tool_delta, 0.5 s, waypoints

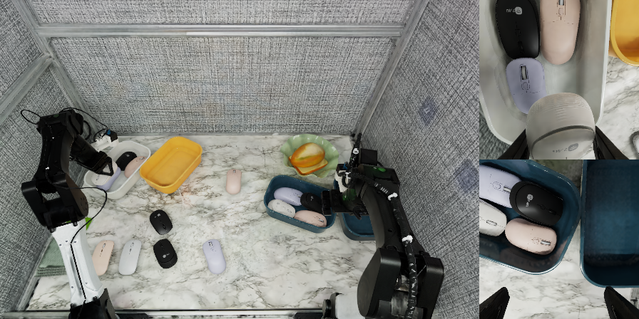R 305 729 412, -1 97 24, 100 1 0, 92. L -475 761 586, 17 98 11, 87 -10 -48, 60. Camera 880, 0 77 64, 100 0 0

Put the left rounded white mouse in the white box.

R500500500500500500501 L502496506498502493484
